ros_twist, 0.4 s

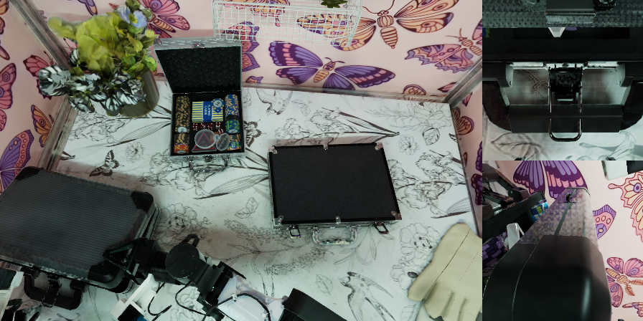R 196 249 124, 4 99 -10, 27 9 96, 57. L 90 416 92, 46 -7 -88, -15 -99 0, 45. Camera 141 -17 775, 42 5 -91, 10 -100 -1

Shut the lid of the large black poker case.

right_twist: {linear: {x: -0.001, y: -0.016, z: -0.039}, angular: {x: -0.41, y: -0.35, z: 0.16}}
right_gripper: {position: 0.080}
left_twist: {linear: {x: 0.002, y: 0.001, z: 0.000}, angular: {x: 0.00, y: 0.00, z: 0.01}}
left_gripper: {position: 0.044}
